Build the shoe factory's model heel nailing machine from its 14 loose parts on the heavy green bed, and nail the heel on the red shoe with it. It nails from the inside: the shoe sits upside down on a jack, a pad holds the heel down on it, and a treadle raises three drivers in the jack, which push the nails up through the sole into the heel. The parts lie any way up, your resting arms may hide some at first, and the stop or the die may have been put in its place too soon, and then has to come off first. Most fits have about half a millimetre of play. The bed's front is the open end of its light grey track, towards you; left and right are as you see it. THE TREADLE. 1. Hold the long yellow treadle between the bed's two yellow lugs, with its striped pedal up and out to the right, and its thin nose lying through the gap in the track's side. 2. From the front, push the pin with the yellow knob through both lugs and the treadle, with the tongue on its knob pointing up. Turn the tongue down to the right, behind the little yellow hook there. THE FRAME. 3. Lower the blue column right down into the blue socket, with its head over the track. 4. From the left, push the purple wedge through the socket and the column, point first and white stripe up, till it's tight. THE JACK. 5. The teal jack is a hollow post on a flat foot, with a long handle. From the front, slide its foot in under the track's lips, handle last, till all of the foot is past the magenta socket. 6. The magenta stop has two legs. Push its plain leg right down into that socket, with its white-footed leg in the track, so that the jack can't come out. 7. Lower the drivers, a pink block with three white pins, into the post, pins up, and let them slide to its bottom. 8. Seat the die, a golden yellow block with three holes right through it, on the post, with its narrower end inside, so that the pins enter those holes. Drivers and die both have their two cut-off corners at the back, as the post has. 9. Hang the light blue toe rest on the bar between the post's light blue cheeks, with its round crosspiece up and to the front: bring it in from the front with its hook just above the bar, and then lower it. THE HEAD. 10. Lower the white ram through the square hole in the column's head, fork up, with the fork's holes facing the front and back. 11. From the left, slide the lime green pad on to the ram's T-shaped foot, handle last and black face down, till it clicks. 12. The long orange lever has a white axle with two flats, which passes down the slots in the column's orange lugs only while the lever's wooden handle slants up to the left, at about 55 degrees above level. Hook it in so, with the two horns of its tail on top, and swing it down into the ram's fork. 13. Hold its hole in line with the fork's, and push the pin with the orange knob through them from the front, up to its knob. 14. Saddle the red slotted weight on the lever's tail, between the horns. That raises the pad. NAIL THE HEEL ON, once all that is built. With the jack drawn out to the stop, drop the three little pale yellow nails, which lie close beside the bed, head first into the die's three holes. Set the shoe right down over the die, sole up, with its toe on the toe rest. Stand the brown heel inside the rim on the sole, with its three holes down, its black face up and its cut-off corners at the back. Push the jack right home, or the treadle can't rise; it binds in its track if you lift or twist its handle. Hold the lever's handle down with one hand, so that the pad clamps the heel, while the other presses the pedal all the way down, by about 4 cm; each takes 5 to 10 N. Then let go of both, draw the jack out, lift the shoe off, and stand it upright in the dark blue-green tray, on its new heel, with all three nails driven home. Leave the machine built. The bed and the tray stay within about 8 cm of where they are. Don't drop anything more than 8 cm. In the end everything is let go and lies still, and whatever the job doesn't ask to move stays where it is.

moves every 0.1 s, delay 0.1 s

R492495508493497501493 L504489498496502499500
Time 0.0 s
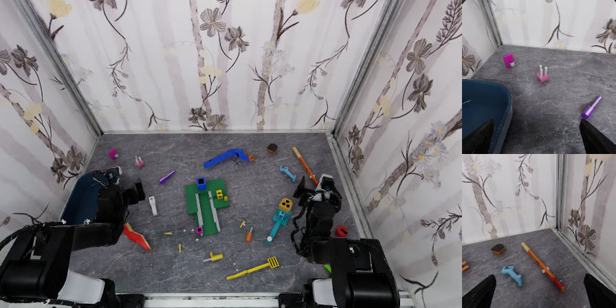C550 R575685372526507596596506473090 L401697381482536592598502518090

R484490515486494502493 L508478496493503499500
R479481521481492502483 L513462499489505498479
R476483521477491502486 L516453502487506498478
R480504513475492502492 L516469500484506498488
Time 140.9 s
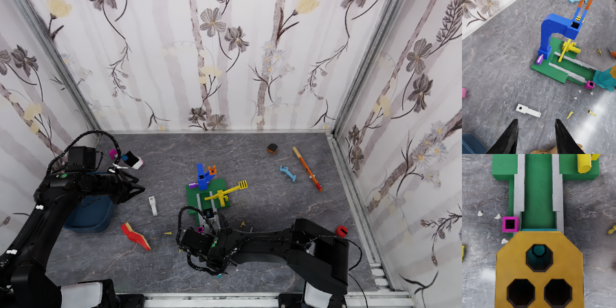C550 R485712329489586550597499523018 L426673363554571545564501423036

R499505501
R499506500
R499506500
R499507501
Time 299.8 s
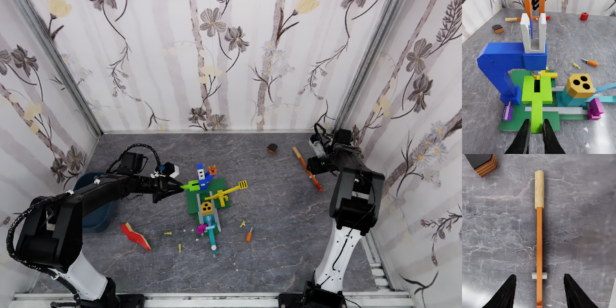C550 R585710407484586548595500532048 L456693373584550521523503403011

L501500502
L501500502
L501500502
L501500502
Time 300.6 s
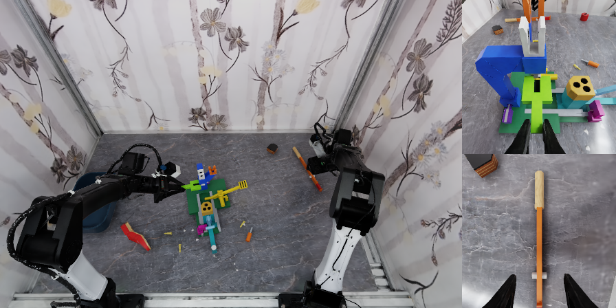C550 R585710407484586548595500532048 L457693373584550521523503403011

L501500502
L501500502
L501499502
L502498502
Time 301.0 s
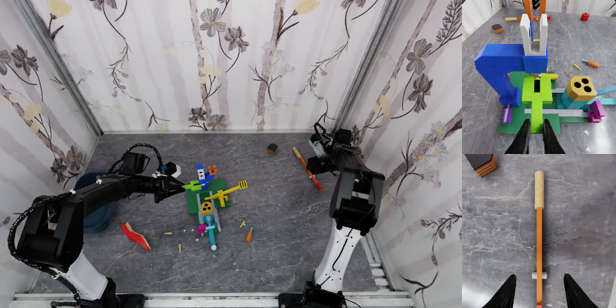C550 R585710407484586548595500532048 L457693374584550521523502403011

L502498502
L502498502
L502498502
L503498502
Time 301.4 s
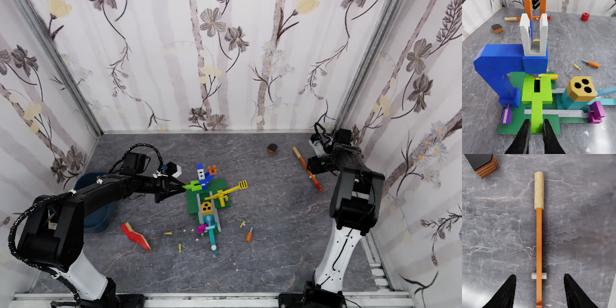C550 R586710407484586548595500532048 L458694374584550521523502403011

L502498502
L502498502
L502498502
L502498502
L502498502
L502498502
L502498502
L501498502
L501498501
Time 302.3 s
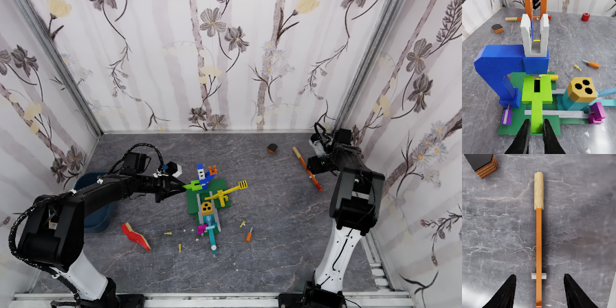C550 R586710407484586548595500532048 L458693374584550521523502403011

hold
L497500499
L497500499
L498500499
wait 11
L501499499
L503498499500501499490
L505498499
L506498500
L508497501
L510497502
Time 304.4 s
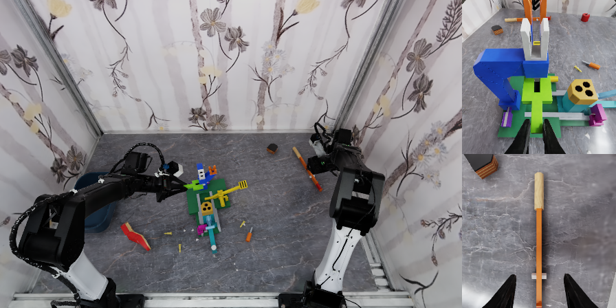C550 R586710407484586548595500532048 L459693374584550521523502403011

L510497502
L512497502502502499490
L514497503503502499490
L514497503503503499490
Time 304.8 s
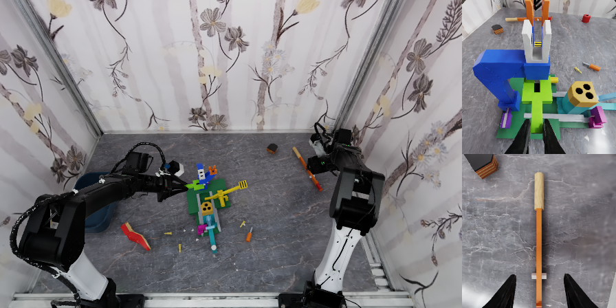C550 R586710407484586548595500532048 L460693374584550521524501403011

L515497503503503499490
L515497503502503499490
L515497503502503498490
L513497503502503498490
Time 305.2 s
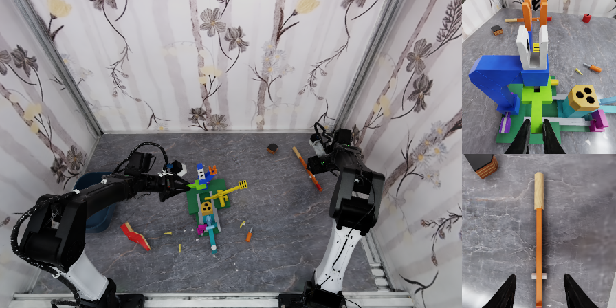C550 R586710407484586548595500532048 L462693374584550522524502403011

L512497503502503498490
L511497503503503498490
L511497503503503498490
L511497502503503498490
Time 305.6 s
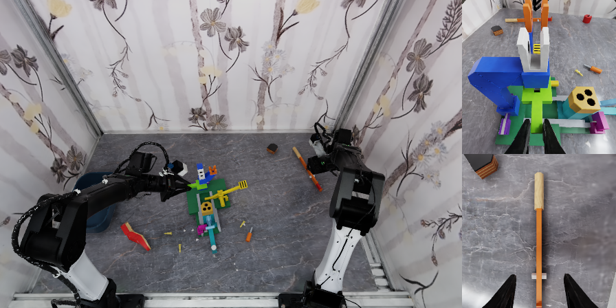C550 R586710407484586548595500532048 L462693375584550522524501403011

L509497502502503499490
L506496501
L504496501
L504497501
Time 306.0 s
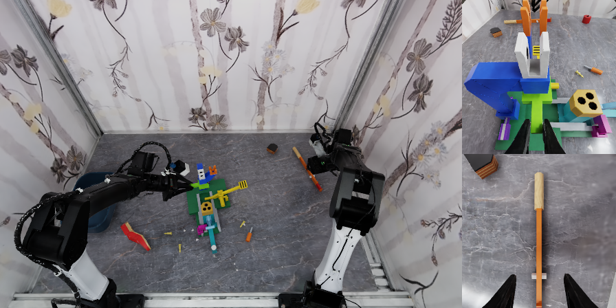C550 R586710407484586548595500532048 L464693375584550521523502403011

L503497501
L504497501
R499509503500500500482 L504497501
R498517506500501501482 L504497500
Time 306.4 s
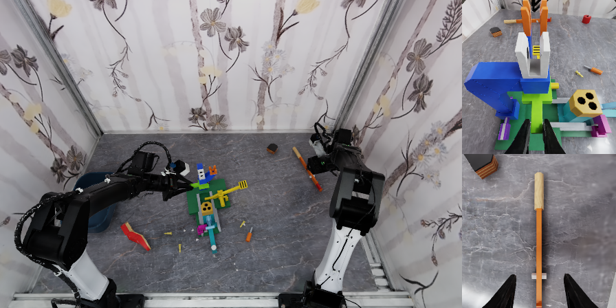C550 R586710407484586548595500532044 L464693375584550521523502403011

R498517506500501501490 L504497500
R498524506 L504497500
R497531505 L503497500
R496535504497500501500 L503496501
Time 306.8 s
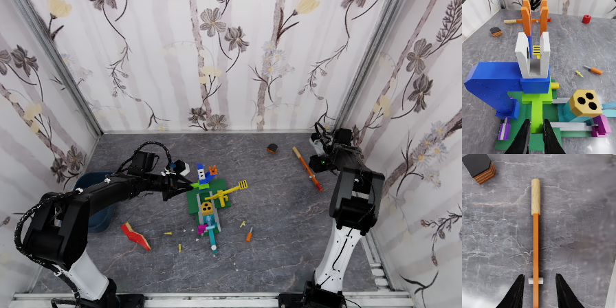C550 R586710409485585551595498531030 L464693375584550521523502403011

R495534503496500501500 L504497501
R495527501497500501500 L504497500
R496525501497501501500 L504497500
R497524501 L503497501
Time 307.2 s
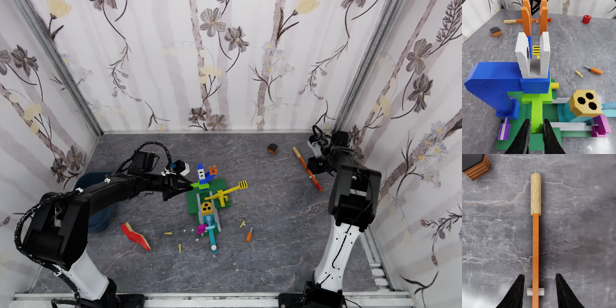C550 R586714411484585550595499532030 L464693375584550521523502403011

R497527501497501501500 L503497501
R496528500496501501500 L504497500
R496526499496501501500 L504497501
R497524498497501501500 L503497501
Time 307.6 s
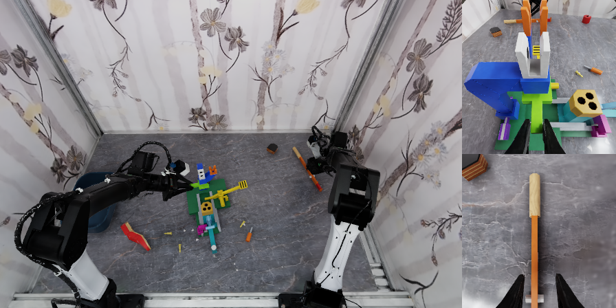C550 R585716412484585551595499532030 L464693375584550521523502403011

R497522499497501500500 L503497501
R497522498497501500500 L503497500
R497523496496501501500 L503497500
R497523495495501501500 L504497500
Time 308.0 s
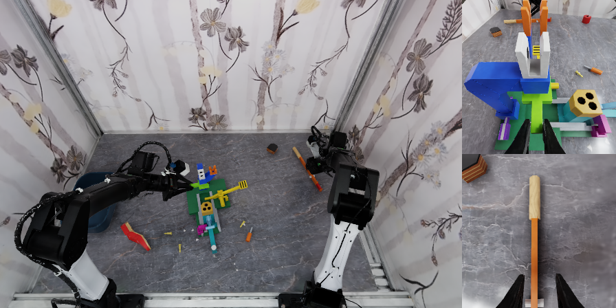C550 R585717413484584552595498532030 L464693375584550521523502403011

R498524495495501501500 L504497501
R498523495495501501500 L503497501
R498520495496501500500 L503497501
R499512496 L504497500
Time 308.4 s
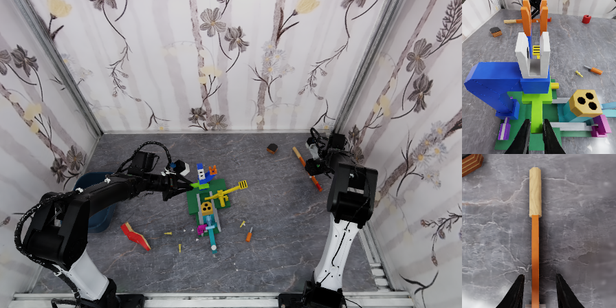C550 R585720412484585550595500531030 L464693375584550521523502403011

R500505498 L504496500
R501501499 L504497500
L503497500
L503496501
